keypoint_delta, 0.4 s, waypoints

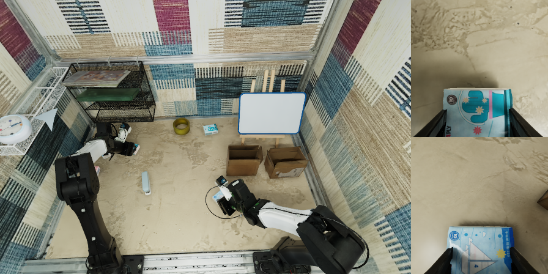R 55 873 356, -44 73 52, 76 -1 65, 63. L -415 862 621, 19 82 54, 95 -2 -30, 63. Camera 901, -2 79 62, 100 3 0

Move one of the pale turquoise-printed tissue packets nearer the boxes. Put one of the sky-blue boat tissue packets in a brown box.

R516445497539508522478509467 L538483485455501518531499490
